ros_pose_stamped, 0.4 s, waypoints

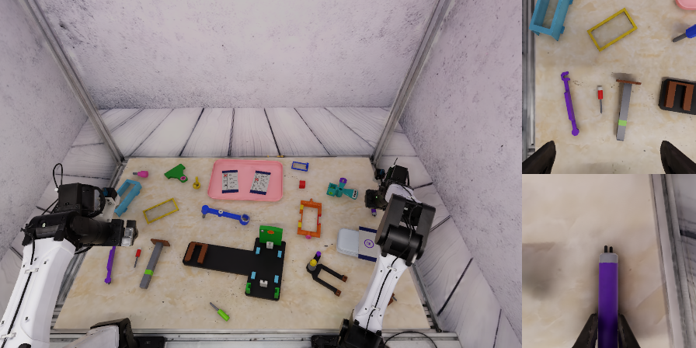R 491 -504 16, 48 -5 -88, -11 -99 -1, 16. L 249 333 212, 45 0 -89, 0 -100 0, 90. Camera -133 -67 892, 66 0 -75, 0 -100 0
right_pose: {position: {x: 0.4910, y: -0.5038, z: 0.0162}, orientation: {x: 0.967, y: -0.057, z: 0.249, w: 0.010}}
right_gripper: {position: 0.0156}
left_pose: {position: {x: 0.2489, y: 0.3334, z: 0.2123}, orientation: {x: -0.973, y: 0.002, z: -0.232, w: 0.002}}
left_gripper: {position: 0.0896}

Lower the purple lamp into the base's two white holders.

right_pose: {position: {x: 0.4862, y: -0.4836, z: 0.0738}, orientation: {x: 0.967, y: -0.066, z: 0.247, w: 0.011}}
right_gripper: {position: 0.0000}
left_pose: {position: {x: 0.2488, y: 0.3334, z: 0.2120}, orientation: {x: -0.973, y: 0.001, z: -0.232, w: 0.003}}
